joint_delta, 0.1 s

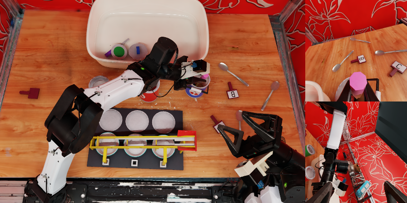R joints -19 31 9 78 -73 -20, 157 -186 319, 47 85 26, 10 -34 93, 81. L joints -40 127 93 5 42 35, 369 -167 141, 5 -93 -36, -97 4 -23, 17. Camera -12 18 860, 38 -3 -93, 1 -100 3

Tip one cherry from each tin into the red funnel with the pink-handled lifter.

R500500500500500500501 L496466498455507472483
